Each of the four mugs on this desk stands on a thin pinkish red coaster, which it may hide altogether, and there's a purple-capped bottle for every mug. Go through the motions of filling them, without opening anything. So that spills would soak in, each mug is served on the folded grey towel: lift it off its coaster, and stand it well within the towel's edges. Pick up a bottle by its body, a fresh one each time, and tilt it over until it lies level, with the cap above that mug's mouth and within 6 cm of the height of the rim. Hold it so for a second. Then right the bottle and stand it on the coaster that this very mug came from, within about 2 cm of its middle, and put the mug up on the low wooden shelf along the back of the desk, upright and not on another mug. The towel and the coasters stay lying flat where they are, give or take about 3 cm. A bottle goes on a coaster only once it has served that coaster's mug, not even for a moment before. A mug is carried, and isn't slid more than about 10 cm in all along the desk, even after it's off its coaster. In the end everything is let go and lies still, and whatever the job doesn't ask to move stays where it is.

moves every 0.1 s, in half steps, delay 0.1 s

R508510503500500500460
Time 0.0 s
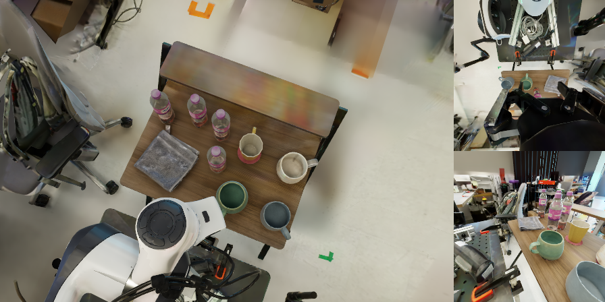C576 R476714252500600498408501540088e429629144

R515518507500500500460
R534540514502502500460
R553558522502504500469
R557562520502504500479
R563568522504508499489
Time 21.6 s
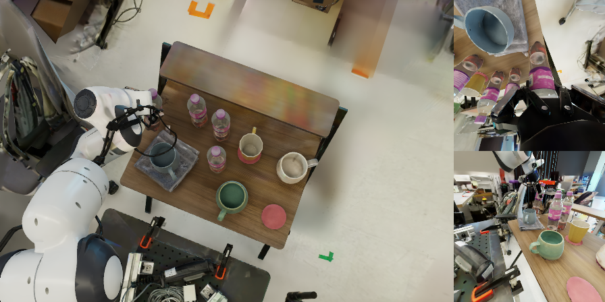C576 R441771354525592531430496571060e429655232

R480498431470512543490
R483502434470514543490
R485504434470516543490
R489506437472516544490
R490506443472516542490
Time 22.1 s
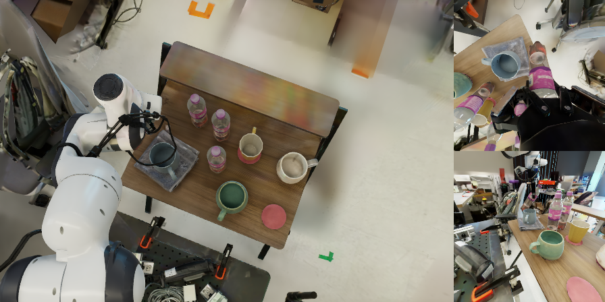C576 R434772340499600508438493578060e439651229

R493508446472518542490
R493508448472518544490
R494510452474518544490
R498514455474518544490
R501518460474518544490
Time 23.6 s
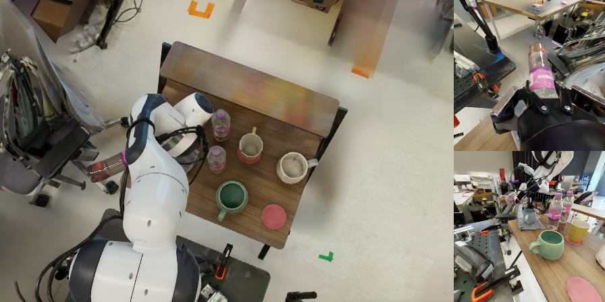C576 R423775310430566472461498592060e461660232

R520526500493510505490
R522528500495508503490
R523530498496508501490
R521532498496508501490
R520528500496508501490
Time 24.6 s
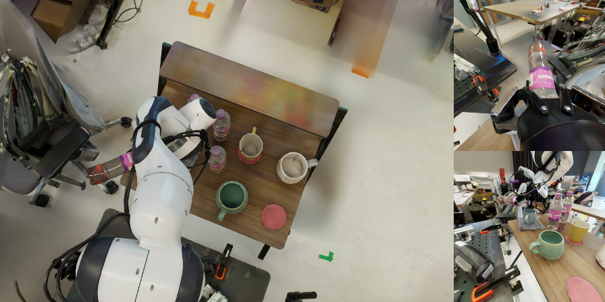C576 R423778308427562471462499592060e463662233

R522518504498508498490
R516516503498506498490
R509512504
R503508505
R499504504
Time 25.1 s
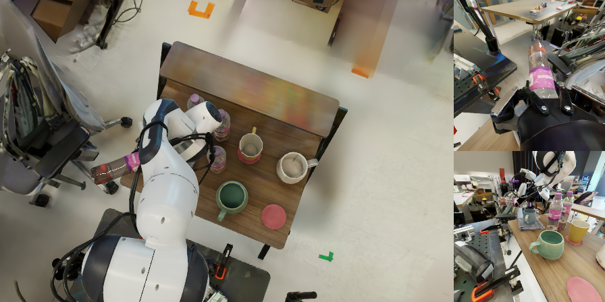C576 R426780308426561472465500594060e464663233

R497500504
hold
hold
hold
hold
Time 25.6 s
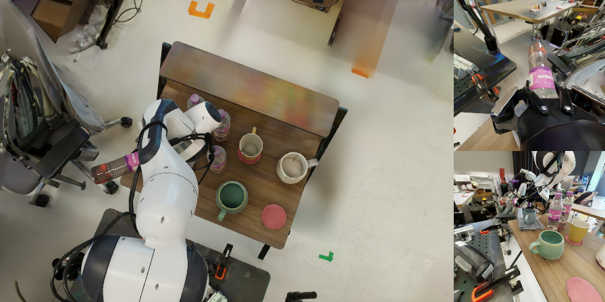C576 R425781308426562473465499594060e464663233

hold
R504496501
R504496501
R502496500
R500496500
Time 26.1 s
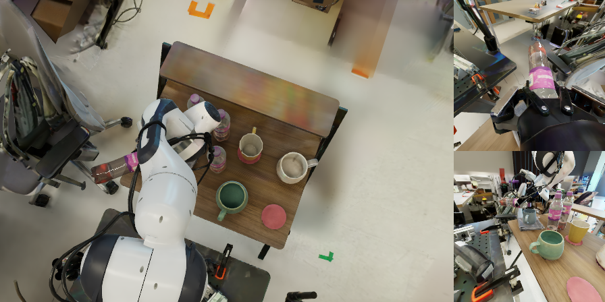C576 R425781309427562472465500594060e464663234

hold
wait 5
R504490491
R507480485
R515452464498500498490
R520426443499502496490
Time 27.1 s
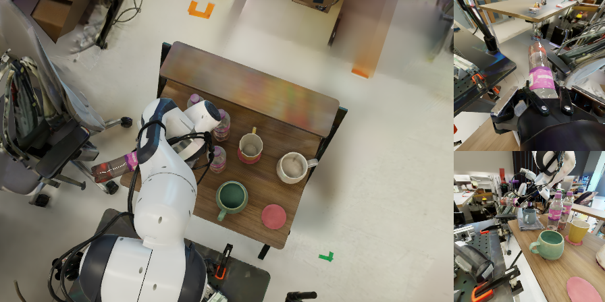C576 R426780309427563473465500594060e464663233

R533400417499504486490
R543382396498506477490
R553380384496510467490
R561386377496512457490
R573406377495512448490
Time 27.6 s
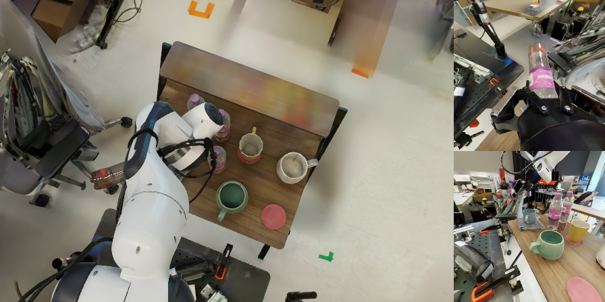C576 R432763299433570475469504595060e459646220

R580422382496512442490
R584446397498510445490
R583462411499510447490
R574476428500508455490
R578486439502506458490
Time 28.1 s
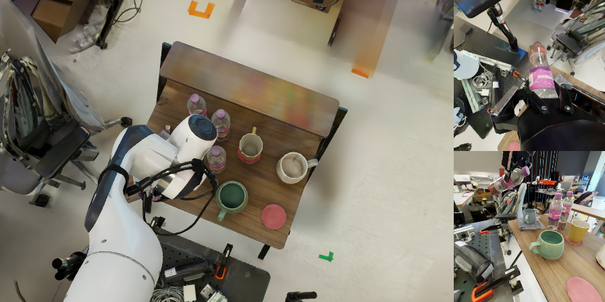C576 R447748283454586477480516597060e450631198

R583490446502504458490
R583494454501504460490
R589496457501504460490
R594498462501504460490
R598500465501502460490
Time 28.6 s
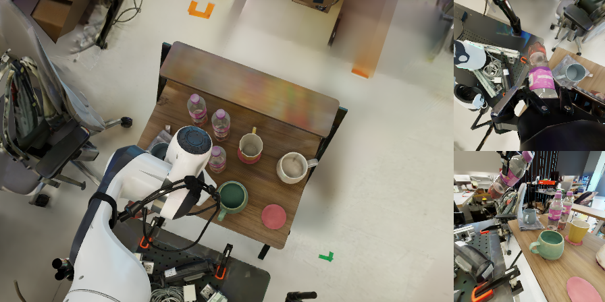C576 R461744275473594478489520597060e445627187

R601504467503502460490
R605506470503500460490
R609508471505500460490
R610510475505500462490
R610514477505500462490
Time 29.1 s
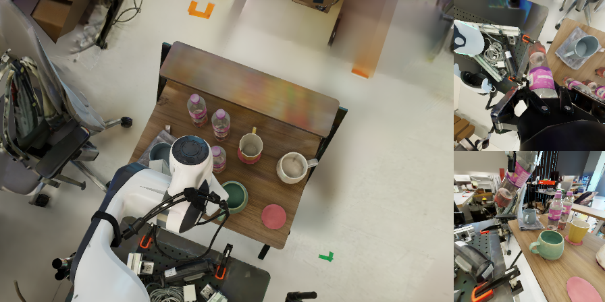C576 R478744270494598479497521598060e444626182

R609516481504500464490
R580514486505498472490
R579516490505496472490
R585518491505496470490
R599520491506496467490
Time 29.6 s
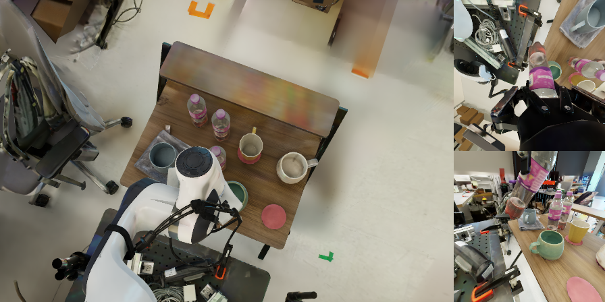C576 R494746267511598481504518598060e445626181

R578518494505496474490
R580524496504496476490
R583530501505496474490
R597536503505496470490
R575534503504494476490
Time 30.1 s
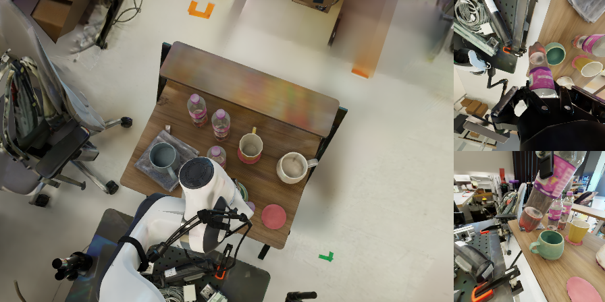C576 R507748265525596484509515599060e446626181

R574540505504494476490
R578542508505496474490
R582542509505496472490
R588552510505496470490
R589558512505496470490
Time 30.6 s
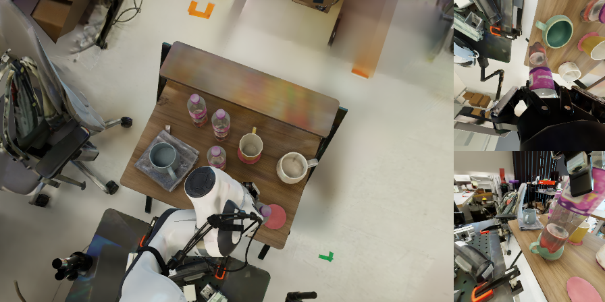C576 R522752264540591486514509599060e450627185

R578554516505496474490
R576562520504496476490
R577566526506494477490
R566562528506494481490
R556568526502494486490
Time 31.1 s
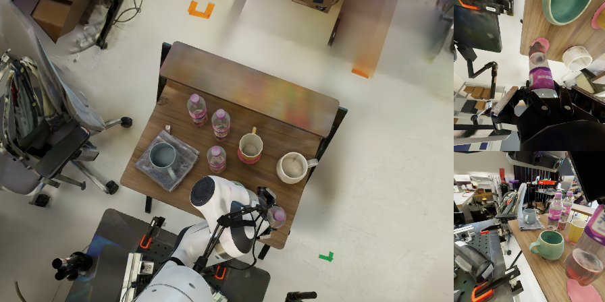C576 R537761262556582487519503598060e458630193

R544568528502492490490
R535564529501490492490
R528556527501490494490
R518552526500490498490
R512546524500490500490
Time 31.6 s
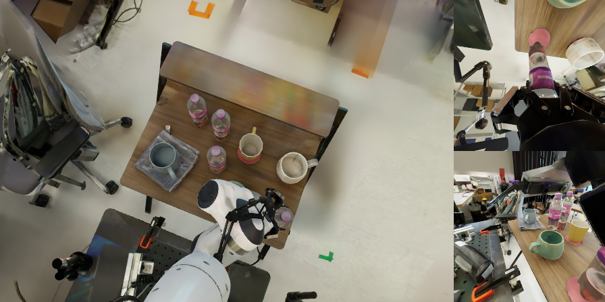C576 R544770262562578487521500598060e464635200

R508542526500488500490
R506540523500488500490
R504538523500488502490
R502534521498488502490
R500532520498488502490
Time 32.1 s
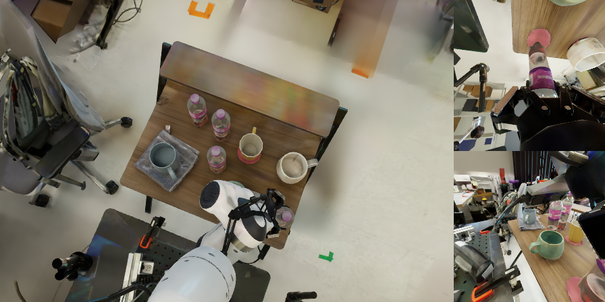C576 R545774263562577488521499598060e466637203

R500534520498488502490
R500530520500488502490
R498526520500488502490
R498522520500488502490
R498520520498488502490
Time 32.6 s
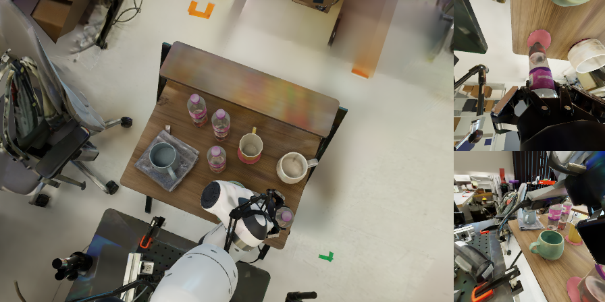C576 R545776263562577487521499598060e467638205

R498518520498488502490
R498520520498488502490
R499518518498490502490
R498514512498494502490
R499508508
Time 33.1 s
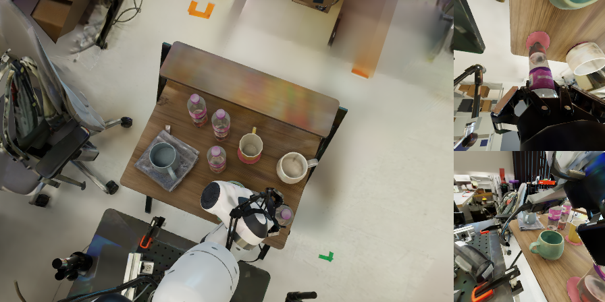C576 R545778265562577489517499598060e468639206

R499502506
R500496502
R498494500
R498496498
R499496496
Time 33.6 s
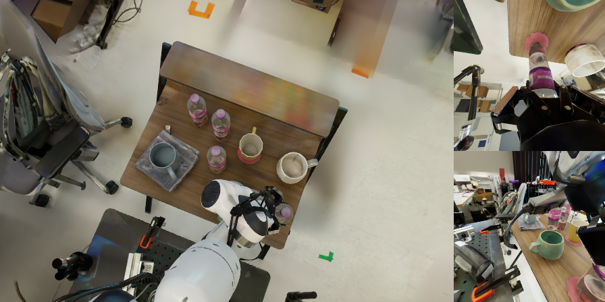C576 R545779266562578490516500599060e468640207

R499496496
R499496496
R499496496
R499496496
R499496496
R499496496
R499496496
R499496494
R499498494
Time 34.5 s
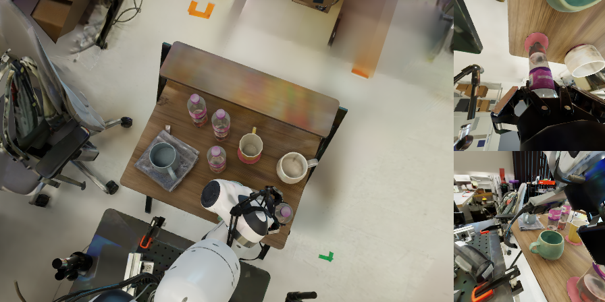C576 R545779266562577490516500599060e468640207

R499498494
R497500493
R497500495
R497500495
R496500497
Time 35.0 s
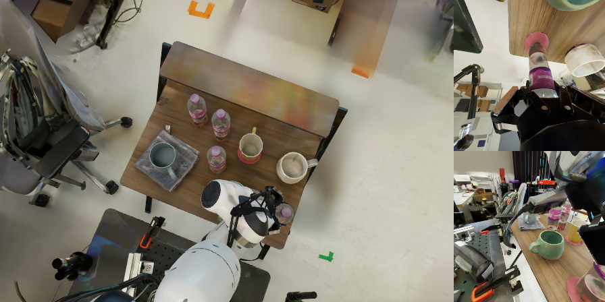C576 R545778266562578490516500599060e468640206

hold
hold
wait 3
R500508500
R500516500
R502516500500500500529
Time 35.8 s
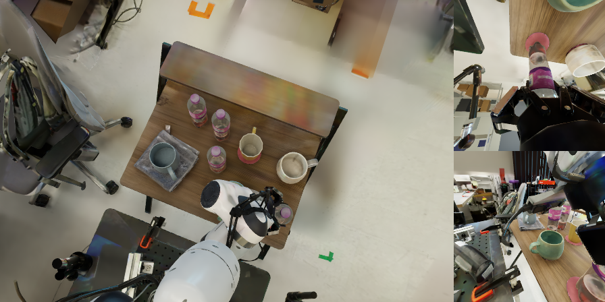C576 R545778265562578489516500599060e468640206

R502516502502500500529
R504512503502500498529
R503510505502500498521
R495496505502500498512
R486482508
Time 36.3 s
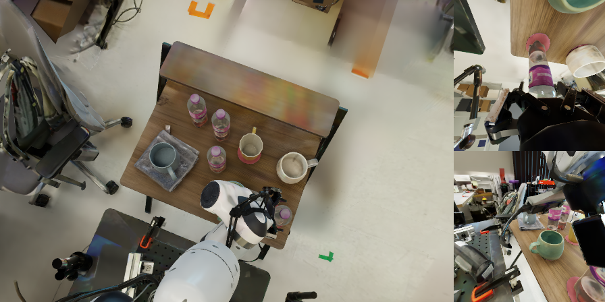C576 R545779265562578489516501599087e468639206

R462464509
R439448511
R417440511500498500500
R404436513
R399448518498490500500
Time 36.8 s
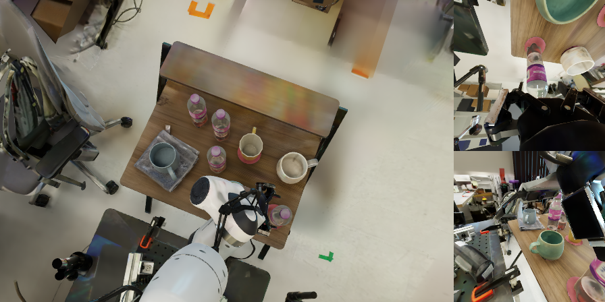C576 R537772268562578490516499599088e463636202

R399462520500486500500
R402476523500484500500
R406490526500482500500
R407498532498480500500
R406502538500478500500
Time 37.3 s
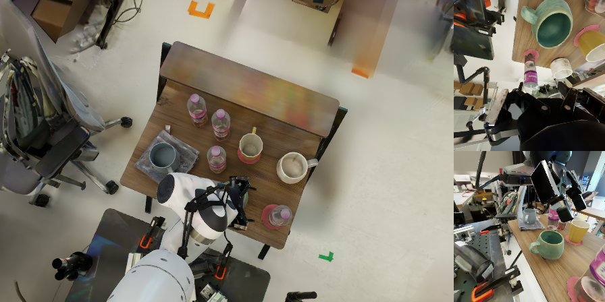C576 R519765273563578496507500600088e455631196

R432504528500484500500
R434506531500484500460
R433508535500484500460
R421510543502482500460
R436510537502486500469
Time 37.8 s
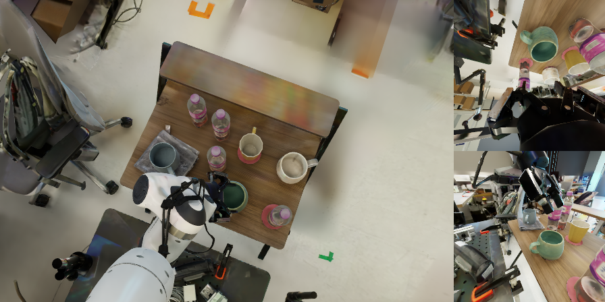C576 R505765278563578502495501600070e451630196

R432512539502484500479
R429516542502484500489
R420520549502482500500
R436520541502486500500
R433524545502486502500
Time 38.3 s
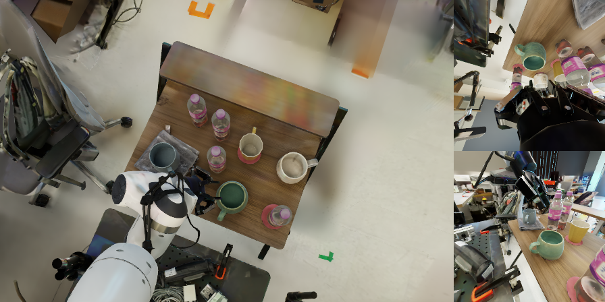C576 R492766284562578509484501599044e448630197

R432528549504486503500
R421532557503482505500
R436530553504486503500
R432532561505486505500
R431534567507484505500
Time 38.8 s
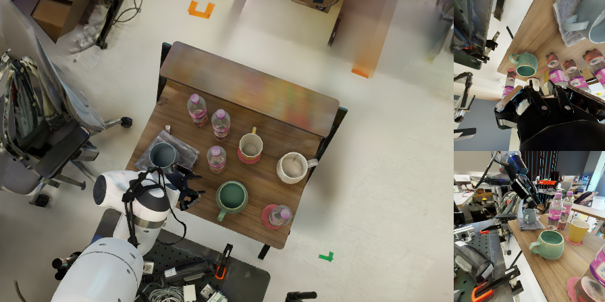C576 R480767289560579514474502597044e446631199

R421538575507482505500
R435536566507486505500
R429540568509484508500
R424540572508482510500
R415542578510480512500
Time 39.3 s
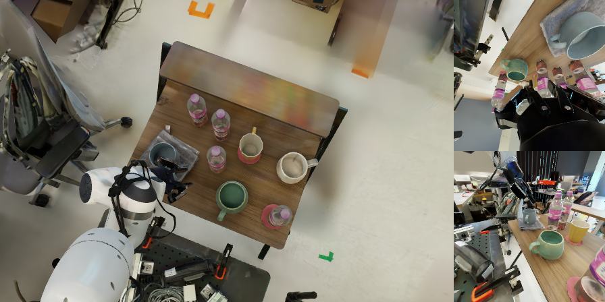C576 R469770295557579520465502593044e445632203

R431538567508486510500
R427540568510484512500
R422544571510482512500
R411546577510478514500
R429542565508484512500
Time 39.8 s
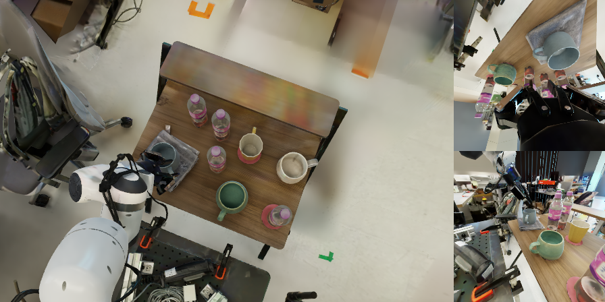C576 R457773303552581529454498589044e444635208

R425544568508486512500
R425544568508486512500
R422546569508486512500
R432544561508488512500
R439542556506492509500
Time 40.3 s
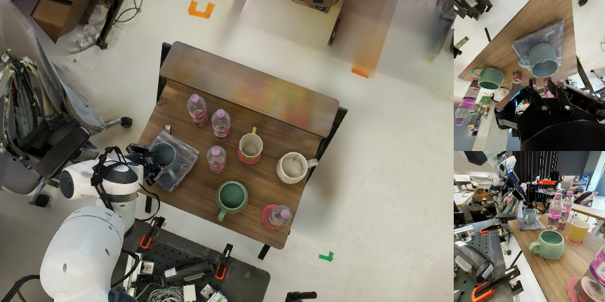C576 R447775310547582534446496584044e444638213

R446540549506494509500
R451538546506496509500
R456536543507498507500
R460534540507498507500
R465532536505500507500
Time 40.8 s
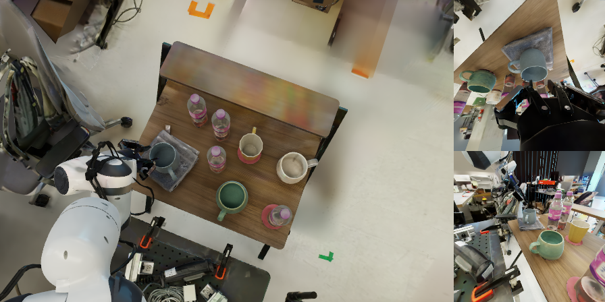C576 R440778316543582537442494581044e443641217

R468532533505500507500
R470532533505500507500
R470532531505500505500
R473530528505502505500
R477530524503502505500
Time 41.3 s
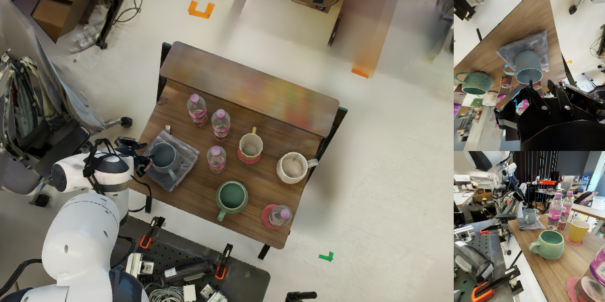C576 R437779318542582538441493580044e443642219

R482528521503502505500
R484526520503502505500
R487526518503502505500
R487524518503502505500
R487524516
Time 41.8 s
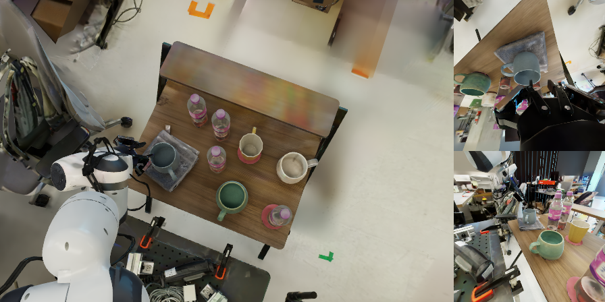C576 R436780319541583538441492580044e442643220

R492518513
R496512509
R501502506
R502496502
R502494498
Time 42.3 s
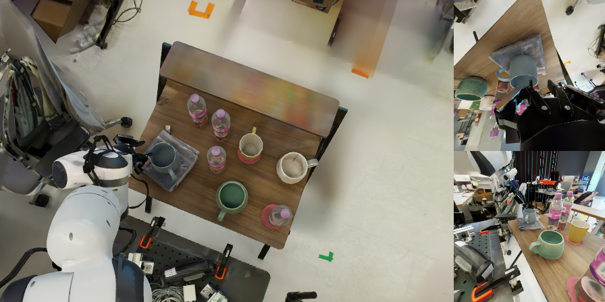C576 R434783321541583539442491581044e442646223

R501494496
R501494496
R499494494
R501494494
R501494494
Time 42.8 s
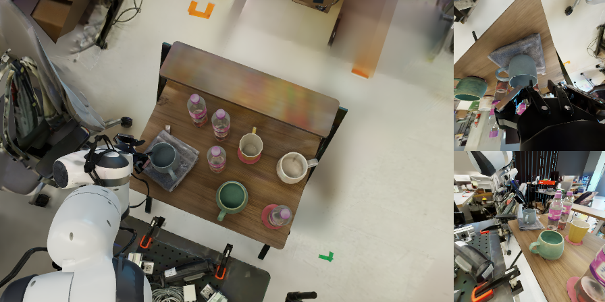C576 R434783322540583539442490581044e442646223

R501494494
R501496494
R501498492
R501498492
R501500494
R501500496
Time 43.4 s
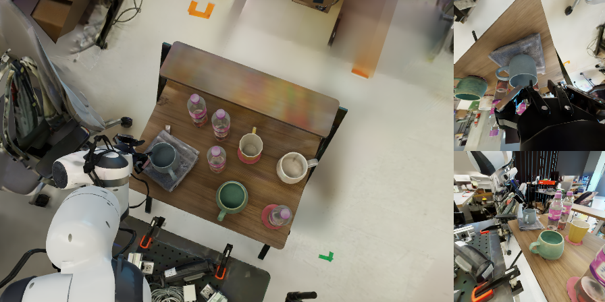C576 R434783322540583539441490580044e442645223

hold
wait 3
R510522512
R520542522
R527560529
R527576539
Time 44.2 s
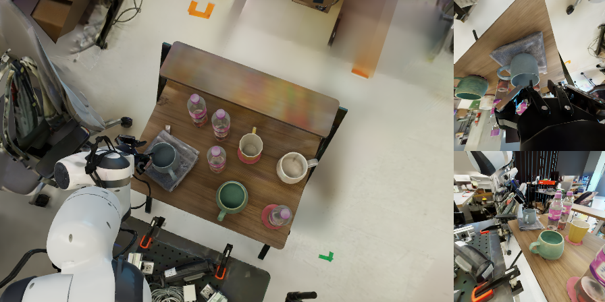C576 R436783321541582539441491581044e442646223

R521574542
R513566543
R503548537
R496532532
R493522527
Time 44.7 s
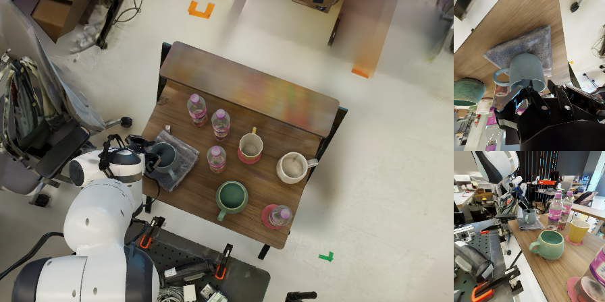C576 R441792324541583538442492581044e444651229

R494516523
R494514519
R496512511
R497508506
R498504502
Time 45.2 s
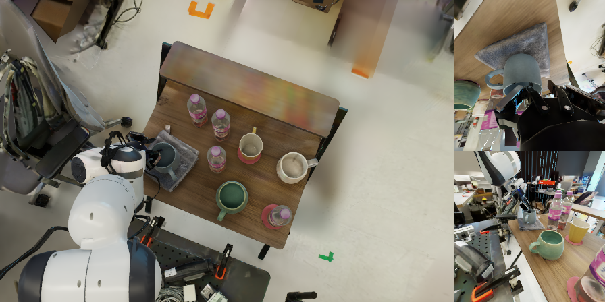C576 R440794327540583539441490581044e444654231

R498498500500500500460
R498496498500500500460
R499496496500500498460
R501496496500500498469
R501496496500502498480
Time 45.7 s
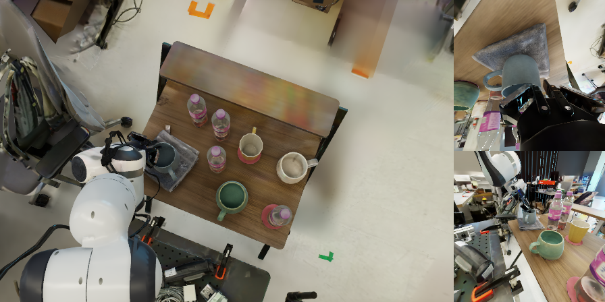C576 R440795327540583539441490580016e444655232

R501496496500502500489
R501496496500502498493
R501496496500500498493
R501496494500500498493
R503496494
R503496494
R503496494
R503496494
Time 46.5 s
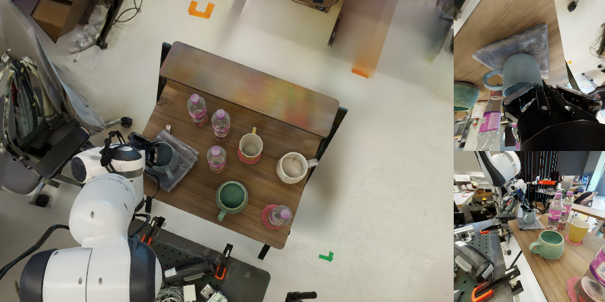C576 R440795327540583540442490581007e444655232

R503484496
R503470496
R505434497
R508398499
R518358503
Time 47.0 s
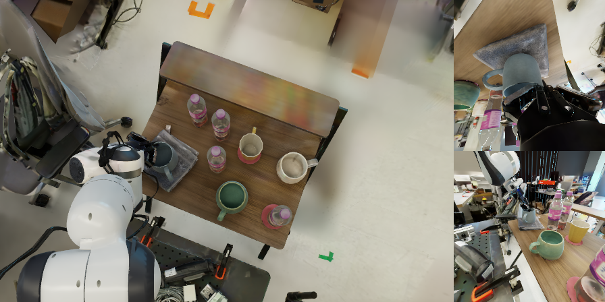C576 R439792327541582540442489581007e444653230

R527332507
R545320512
R558322515
R575334522
R586348530
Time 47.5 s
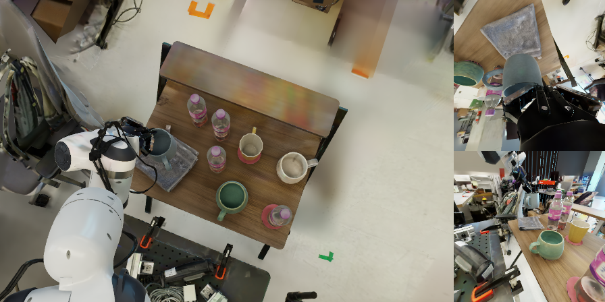C576 R443764332541582541443488581007e444641217

R600366542
R610380554
R607406562496498501493
R600426567
R590444567
